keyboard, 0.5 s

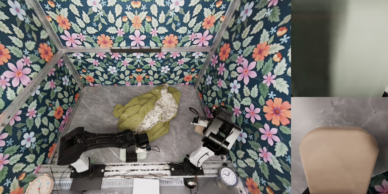R 440 811 348, 0 100 -2, 53 2 85, 56. L -83 824 211, -2 100 0, 8 0 -100, 84. Camera 857, 0 77 64, 100 0 0

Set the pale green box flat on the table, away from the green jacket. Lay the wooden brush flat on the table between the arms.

R> a70 r19 w4 q6 x40 L> a56 r16 w35 q1 x42
